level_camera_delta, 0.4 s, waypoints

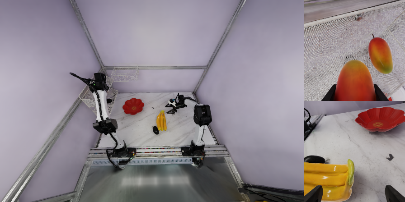R 161 742 506, -92 39 -10, -4 15 99, 83. L -439 510 537, -56 66 50, 49 -21 84, 43. Camera 872, 0 77 64, 100 0 0

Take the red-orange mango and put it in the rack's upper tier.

R512501493488502505501 L475513481498478503457
